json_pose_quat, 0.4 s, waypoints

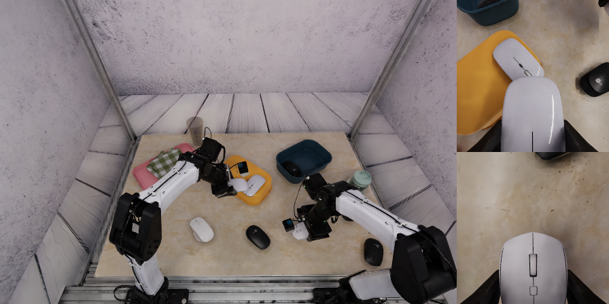R 207 -204 74, -3 16 -99, 97 24 1, 61. L 345 56 148, 15 -58 -80, -99 -15 -7, 55. Camera -131 65 885, 66 1 -75, 0 -100 -1
{"right": {"position": [0.207, -0.204, 0.074], "rotation": [0.061, -0.616, -0.784, -0.051], "gripper": 0.061}, "left": {"position": [0.345, 0.056, 0.148], "rotation": [0.178, 0.715, -0.625, 0.258], "gripper": 0.055}}

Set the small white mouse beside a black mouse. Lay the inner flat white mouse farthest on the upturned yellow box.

{"right": {"position": [0.174, -0.150, 0.061], "rotation": [0.059, -0.641, -0.763, -0.055], "gripper": 0.021}, "left": {"position": [0.402, 0.062, 0.157], "rotation": [0.172, 0.763, -0.577, 0.236], "gripper": 0.013}}
